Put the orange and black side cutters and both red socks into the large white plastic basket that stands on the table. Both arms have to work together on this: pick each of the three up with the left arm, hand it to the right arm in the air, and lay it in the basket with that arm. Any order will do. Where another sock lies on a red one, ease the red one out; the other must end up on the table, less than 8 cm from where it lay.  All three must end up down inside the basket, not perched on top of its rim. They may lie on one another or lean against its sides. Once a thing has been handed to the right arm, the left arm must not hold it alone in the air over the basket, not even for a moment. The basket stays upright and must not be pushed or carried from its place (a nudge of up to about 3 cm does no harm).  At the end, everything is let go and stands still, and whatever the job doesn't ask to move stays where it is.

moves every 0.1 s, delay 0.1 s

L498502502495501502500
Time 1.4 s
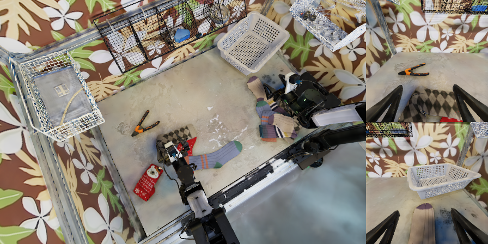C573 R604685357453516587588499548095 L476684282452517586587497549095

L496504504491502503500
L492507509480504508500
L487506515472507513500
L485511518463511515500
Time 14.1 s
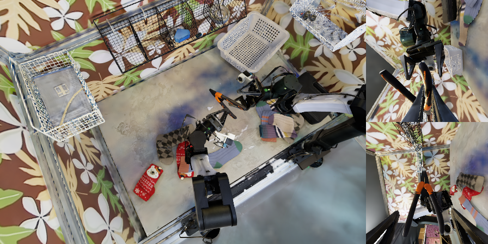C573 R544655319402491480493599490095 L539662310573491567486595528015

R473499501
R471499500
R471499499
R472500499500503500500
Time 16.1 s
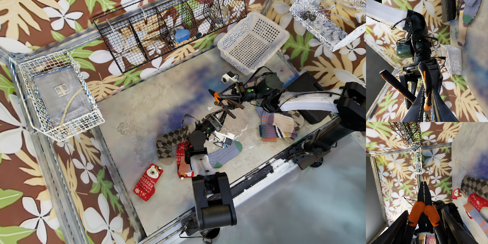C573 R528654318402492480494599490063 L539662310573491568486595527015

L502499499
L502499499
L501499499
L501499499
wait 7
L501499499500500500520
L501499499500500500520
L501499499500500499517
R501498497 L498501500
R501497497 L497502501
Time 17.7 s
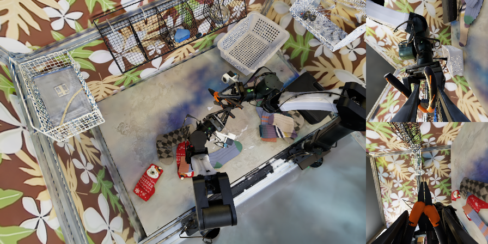C573 R528655318402493481495599491063 L540661310574490567486595529034

R501497497 L497503501
R506498498 L491502494498496500500
R511498499 L485501488498494500500
R520499505501500500490 L476503477493489497507
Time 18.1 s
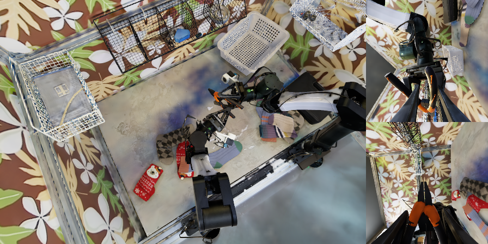C573 R528655318402492480494599490063 L539661308573491568486595528034

R527500514502503498490 L467504472490484495507
R534495527506508497490 L468511476480482489510
R535486532511511496490 L473522483470483484507
R535484539516515493490 L476533490461483479510
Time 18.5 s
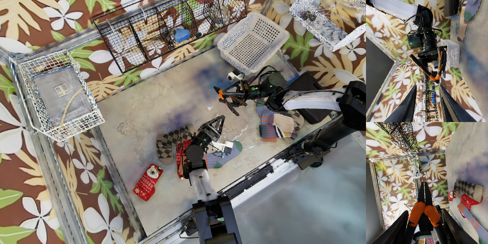C573 R537658326401498489499600492062 L531658299562492578489598518046

R533489545518517490490 L476542492456482476507
R531497551518519485490 L476548491453481474510
R530501558518521482490 L477553490452480473507
R529500560519520479490 L477555487451479474510
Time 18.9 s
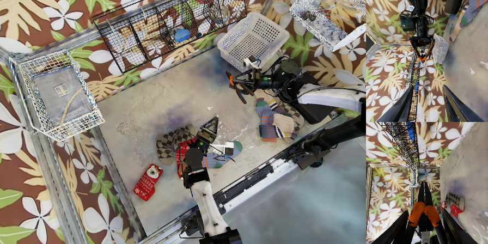C573 R547657342401510508511599507062 L525662297549509587510598484059

R531498559520519477490 L477554486451478475507
R532501557520516474490 L477549485453476476511
R533506555519515471490 L477544485455475477507
R533513555518512469490 L478544482455474479511
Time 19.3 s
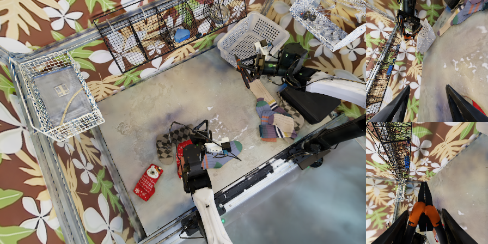C573 R556656362409528531535591521062 L519672294535535587538580453072

R532523555516511467490 L478544480456473480507
R533533555513509464490 L478543478456472482511
R534537553511508462490 L478543476456472483507
R534533551509506462490 L478544474456471485510
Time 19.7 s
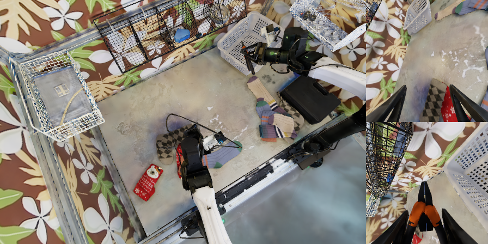C573 R564663381426549546565571528062 L513679291523561576563550441085

R534528550509504463490 L479543472456470486506
R533527546506501464490 L479541470457469489508
R533528542504500464490 L478539469457469491505
R532529536501498465490 L478537467457468494500
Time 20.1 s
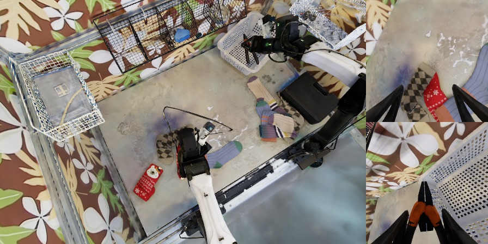C573 R571670398447566554585543531062 L506688287512584554584521449095

R531530532500497467490 L478536465457468496500
R530529527498497469490 L479534464458469498500
R529527524497497472490 L480531463459470500500
R525521516497498477490 L484525466465476501500
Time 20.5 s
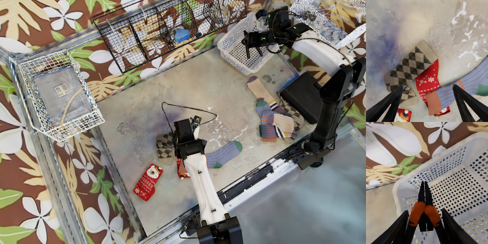C573 R577678410467577554593516534062 L500696282503597523596503472095

R522516510496498481490 L488519468472481501500
R517510502496499487490 L493513473480488501500
R512504499497499492490 L496509478486493500500
R511502496497500495490 L498506483490497499500
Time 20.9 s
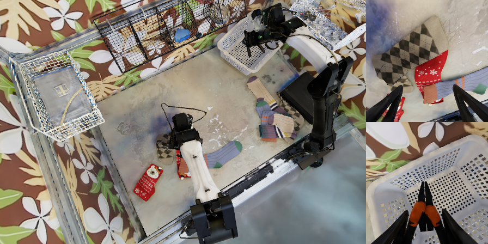C573 R581682413477582552593504536062 L497699278500600506599501487095

R509500497498500497490 L499506486491499499500
R507499498 L500506488492500499500
R507498499 L500506489493500499500
R506498499 L500506490494500499500
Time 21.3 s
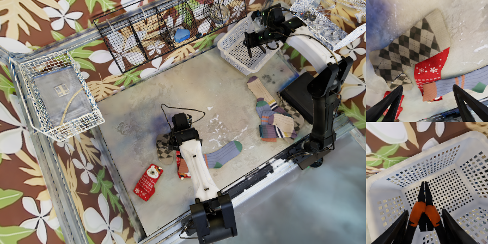C573 R582683413478583551593502536062 L497699277500600503599500488095

R504497500 L500504492496500499500
R501497500 L500502496
R499496500 L500501498
R499498500
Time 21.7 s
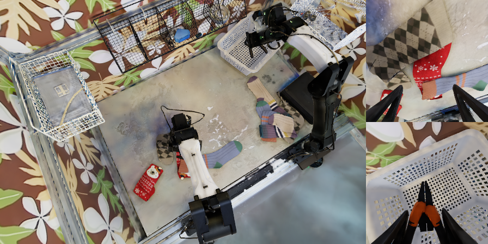C573 R583683413479584551593502536062 L497700275501600499599499489095

R499498500
R499498500
R499498500
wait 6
R499505501 L499504499
R498511503 L499509498
R497526507 L498520495499499500500
R496543511 L498530493
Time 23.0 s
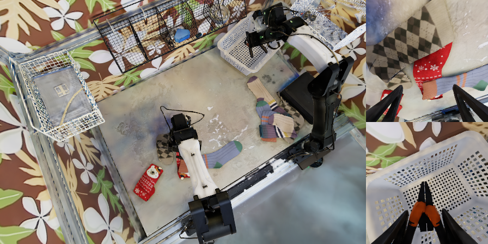C573 R583683413479583552593502536062 L496701274501600499599499488095

R496558513 L498534494
R496567515 L498532498
R497565514 L498525503
R498556513 L499520503503499501500
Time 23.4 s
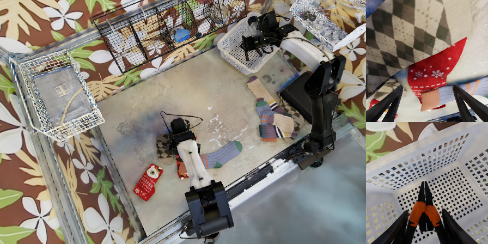C573 R581698417479584551593502536062 L496711272502600496599498489095

R499540511 L499515503
R500530509 L500512501
R500523506 L500509501
R501522504 L500507499
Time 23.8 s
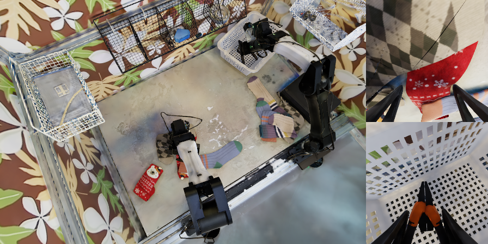C573 R580705419479583552593502536062 L496714273501600499599499489095

R502522501498500499521 L501505498500499500460
R503521500498500499521 L501505497499499500460
R503519500498500499518 L501505497499499500460
R504520498497500499500 L501506498499499500460
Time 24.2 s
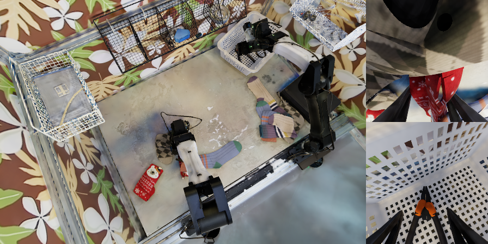C573 R580705421478581554593502536081 L495714273500600499599500489048

R505522496496500498500 L502504497500499500460
R505523495495501498500 L503504496499499499469
R505523494495501498500 L503504496499499499471
R504522494495500498500 L502504497499500499471
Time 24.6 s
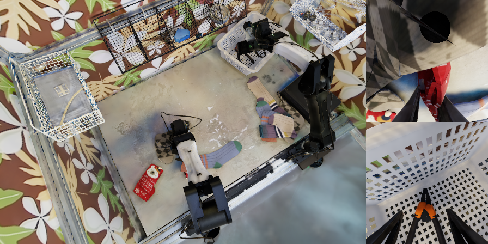C573 R580706421478581554593502536081 L495714274500600499599500489030

R503517495496500498500 L502504497499499499471
R502508497 L502504497
R501502498 L502504496
R500499498 L502504497
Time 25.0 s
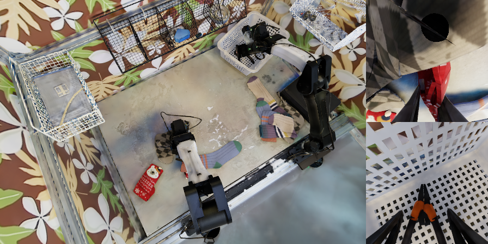C573 R581710420479583552593501535081 L495714274500600499599500489030

R500499498 L502504496
R500499498 L502504497
R500498499 L502504497
R500498499 L502504496
R500497500 L502504497
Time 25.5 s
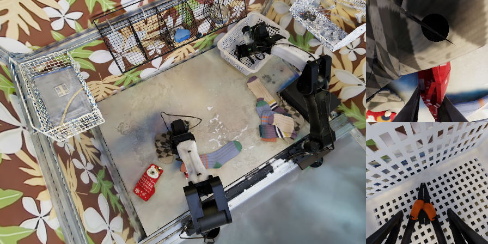C573 R581711420480584551594501535081 L495714274500600499599500489030

R499497500 L502504497
R499497500 L502504497
R499497501 L502504497
R499497501 L502504496
R499496501 L502504497
R499497501 L502504497
R499497501 L502504496
R499497501 L502504497
R499496501 L502504497
R499497501 L502504496
R499497501 L502504496
R499497501 L502504497
R499497501 L502504496
R499497501 L502504497
R499497501 L502504497
R499497501 L502504497
R499497501 L502504497
R500490500 L502501497
R500483499 L502497497499500500490
R501468496 L503490498499505500490
R502454494 L503482500499509500490
R503439493 L502474504500517500490
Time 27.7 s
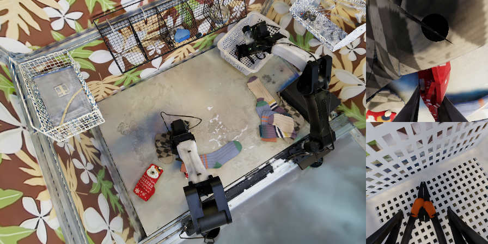C573 R581707419480585550593501535081 L495714273500600499599500488030

R503431492 L501466507500524500490
R504434490 L501462510502529500490
R505443486 L502462510502530500490
R506461485497500499500 L503467506502526500490
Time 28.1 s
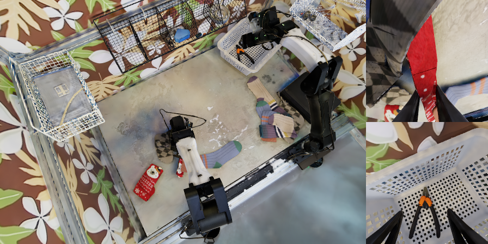C573 R581685419478581554593502536081 L494708276500600498594499466030

R506475485495500498500 L504472504501521500490
R505493486494500498500 L504478502501515500490
R503502490495500498500 L503482502502509500490
R503519492493500497500 L503484503502506500490
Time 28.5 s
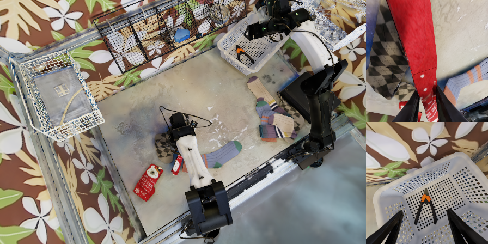C573 R582673418477580556593502536081 L495704276500600497588498452030

R502520493494500497500 L502485503503504500490
R501518495495500498500 L502485504503503501490
R500516497496500498500 L502485504503503501490
R499512498497500499500 L502486505503502501490
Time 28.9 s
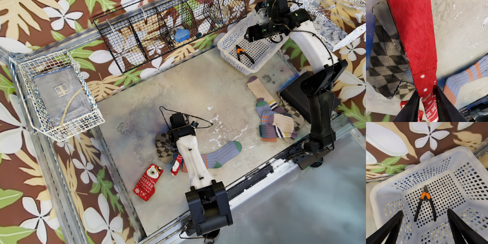C573 R583676416479582553593502535081 L495704276500600497587498450030

R499508499 L501491503
R500508501 L500497501
R499507501
R499505500
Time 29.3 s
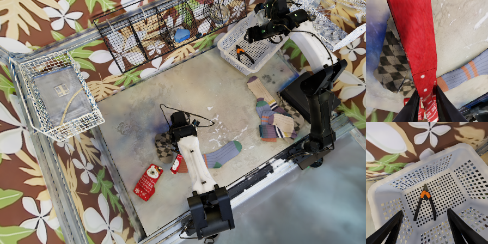C573 R583678416479583551593501535081 L495700277500600499586500449030

hold
R500496501
R500496501
R499496500
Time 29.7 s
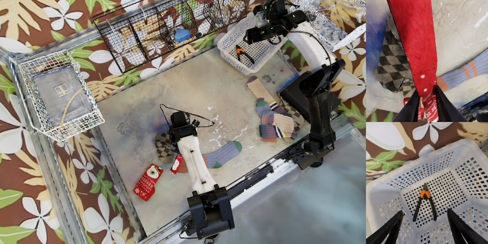C573 R583679416480584551593501535081 L495700277500600499586500449030

R499498500
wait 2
R498493494500500504500 L502497503504502498490
R496487488500501509500 L505493506509504497490
R491471474500501519500 L511482512519510494490
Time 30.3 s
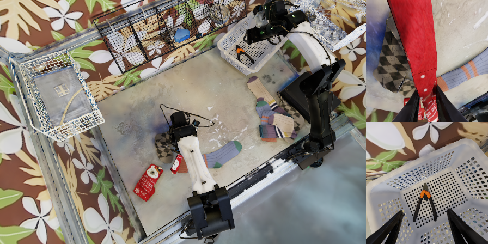C573 R583683414480586547594503535081 L495700277500600500585500448030

R485443466503501530500 L517472517528515492490
R478424460505501539500 L521465522536520490490
R473418458506501544500 L523463527540523490490
R471434452501499545500 L523464530541526491490
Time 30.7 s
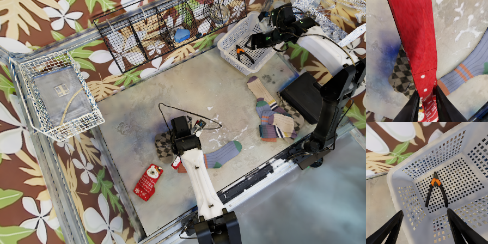C573 R580671398458579545590529533081 L500690281509595529577512437030

R470452446496496544500 L525464532542528492490
R469466440492493543505 L526464535543530494490
R467471435490491542505 L527463535545530496490
R466471432490488540506 L530465538546531499490
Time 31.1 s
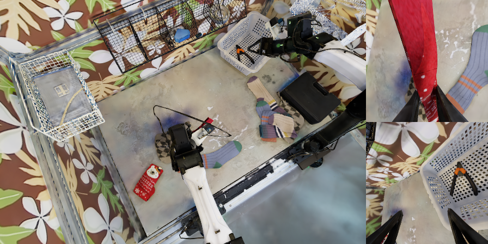C573 R575666379431562537572563528086 L507682288526578557561533428030

R464468429490486540500 L531467539547531501490
R466469428489483537506 L533469540548531504490
R469473427487481535500 L533470540549531505490
R471477427487479532500 L535472539549531507490
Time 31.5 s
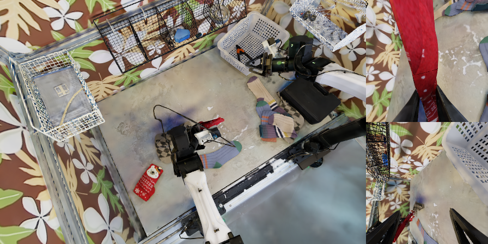C573 R566666357411541519545587522093 L515677299543552574541561432030

R473481426486477529500 L535472537549531508490
R475483425486475526500 L535469534550530510490
R477483425486474524500 L534467531551530511490
R479485428487474521500 L533468526550528513490
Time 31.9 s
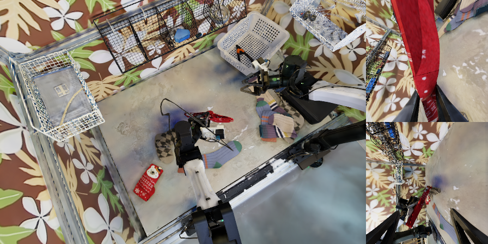C573 R558667333402521492520598510093 L525675310561526574520586453030

R482490432488474517500 L531465525550527513490
R487492447491479513500 L525464519544522512490
R492491459494483511500 L519469511536517510490
R498489476498490509500 L512478502525511507490
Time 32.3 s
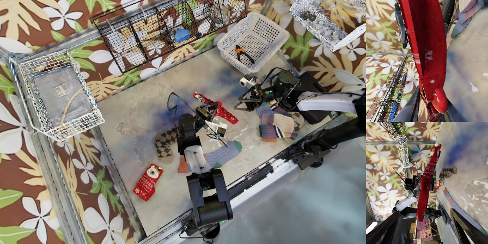C573 R551668316405506469507600498093 L532669319575507566504599485030

R501490487500494506500 L507486498516507504490
R503492492501497504500 L504493497509504502490
R502496494501498503500 L503496498506503501490
R502497495 L502498498504502501490
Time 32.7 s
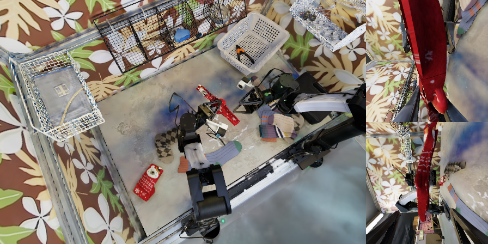C573 R551666313406502465503600498093 L534666319578502563501600496030

R502499495 L502499499503502501490
R502500496
R501500497
hold
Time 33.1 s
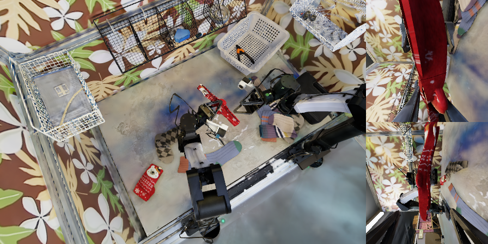C573 R552665313407501464501600498093 L534666318579501561500600498030

hold
hold
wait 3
R496500498500500500495
R491500497500500500495
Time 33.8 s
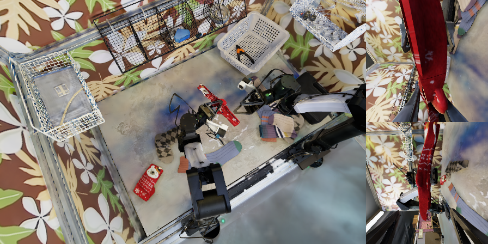C573 R552665312407501464501600499091 L534666318579501561500600499030

R480500493500501500488
R471499492500501500491
R464496493500503500491
R462495496501504500495
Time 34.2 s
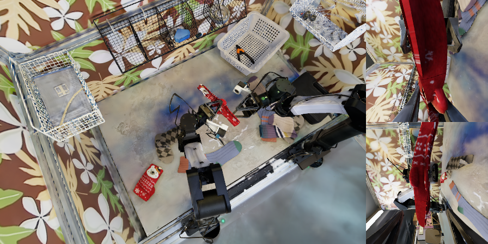C573 R545666306409501459502600498078 L534666318579501561500600499030

R469497501500505500500
R475499504500506499500
R485500508500506499460
R490499509500505499460
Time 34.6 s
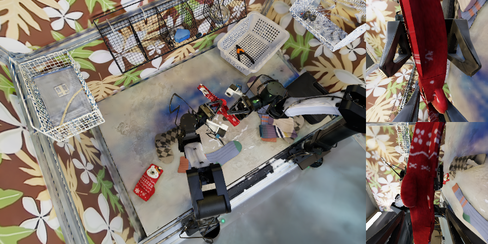C573 R538665303408501460502600498056 L534666318579501561500600499030

R493499509500504500460
R494499508500504500464
R495500508500503500474
R495500508500503500475
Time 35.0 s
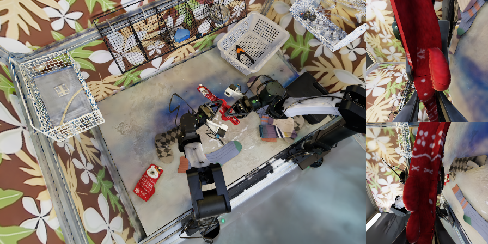C573 R537665304408501461502600499026 L534666319579501561500600498030

R495500507500503500475
R496500506500503500475
R497500506 L502499498
R498500505 L502499498
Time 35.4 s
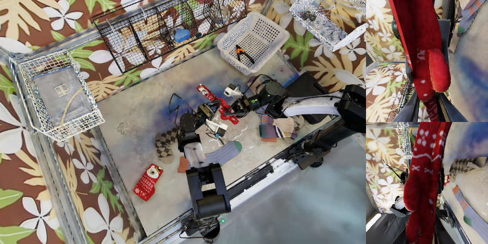C573 R537665305408501461501600499026 L533666319578501563500600498030

R498500504 L503499497
R499500504 L503499497
R499500503 L503500497
R499500503 L503499497
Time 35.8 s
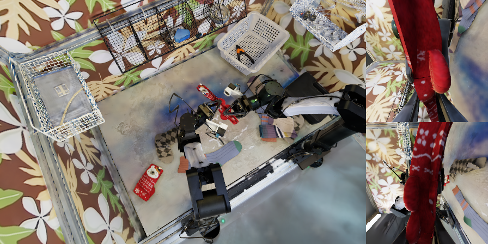C573 R536665305408501462501600499026 L533666319578501563500600498030

R499500502 L503499497
R499500502 L503500497
L503500497
L503500497
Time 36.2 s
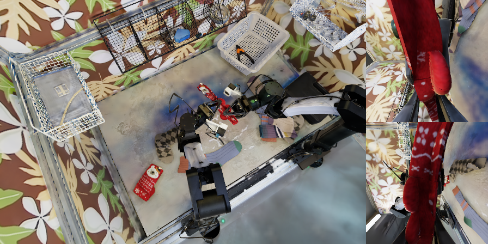C573 R536665305407501462501600499026 L533666319578501563500600498030

L503499497
L503500497
L503500497
L502500498
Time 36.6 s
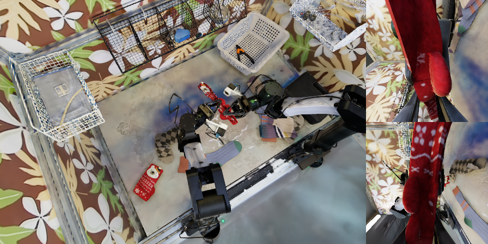C573 R536665305407501462501600499026 L533666319578501563500600499030

R501500502 L502500498
R501501502 L502500498
R501500502 L502500498
R501500502 L501500498
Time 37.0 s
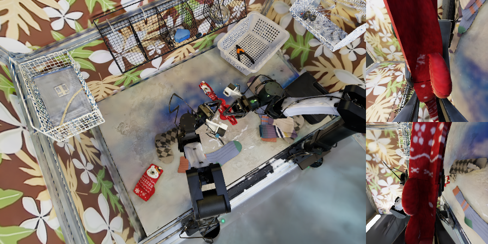C573 R536665304407501462501600499026 L533666319578501562500600499030

R501500502 L501500498
L501501498
L501501498
L501501498500501500534
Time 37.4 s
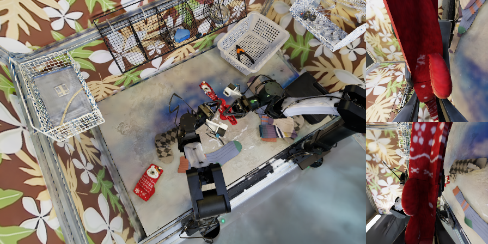C573 R536665304407501462501600499026 L533666319578501562500600499030

R501500502 L501500498500501500534
L500501499500500499528
R503499494501496500490 L490502507499494499500
R503497489501494501490 L486503510498491499500
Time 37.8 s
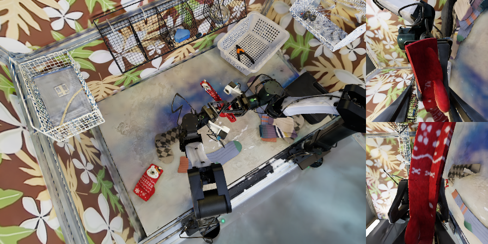C573 R535666308405502468503600498026 L538665316584500555500600501062

R503497488501494501490 L488504510497492499500
R503496490501495502490 L489505509497492499500
R508496494501496502490 L484505502498491499500
R514496499501497502490 L480505494498490499500
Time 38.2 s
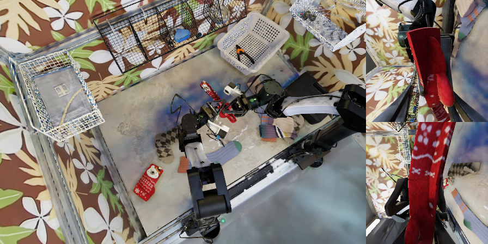C573 R536666307406502465503600497026 L535665317581500559500600500062

R527495511500502500490 L468504480495485499505
R539494524499507498490 L459496470495481500505
R546487542498516494490 L454493462491475499507
R547485552496522491490 L454499461485472498505
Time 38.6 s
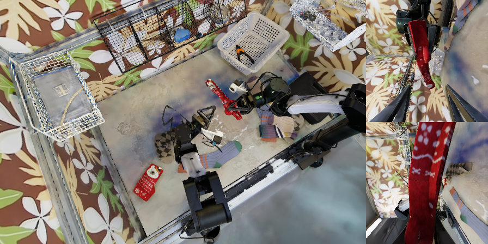C573 R545664314404503472505600496026 L523668308567505574503599490068

R546489558494527487490 L456511460478470496507
R545498561491530483490 L456519461473469495505
R542506565489532480490 L455525460469468494507
R540506569490533479490 L455530457466469494505
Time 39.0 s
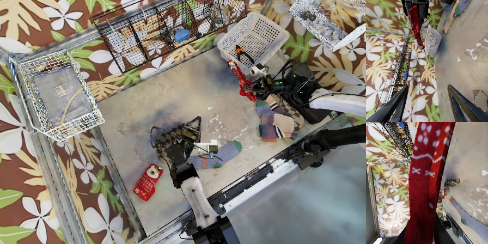C573 R560658334401513500513599489026 L508668295540519590513596474077

R534509574491533478490 L455536454463469493507
R529514575492533477490 L456539450461470492505
R522521578492533476490 L457535449461472492507
R519530581491534475490 L457528448462473492505
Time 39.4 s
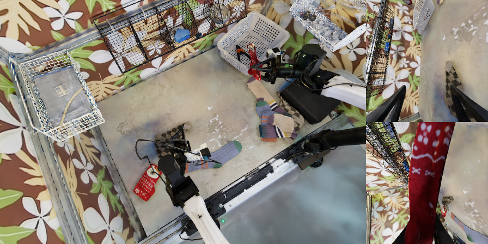C573 R567654358409529529524595479026 L492677282511548587534581451085

R519535582491534474490 L459525446462475492507
R522532583492534473490 L461525443462476492505
R521529579494533473490 L462525442461478491506
R521528575494532473490 L463525441460479490500
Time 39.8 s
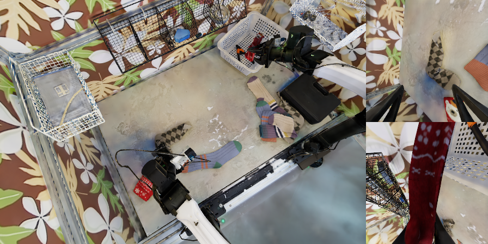C573 R568660385430550552535586463026 L475683266493576565556557440093

R519532567494529474490 L465525442460482490500
R516534560493527474490 L467525444461484489500
R514535553493526475490 L471530447462486488500
R513534548492525475490 L473532450463487487500
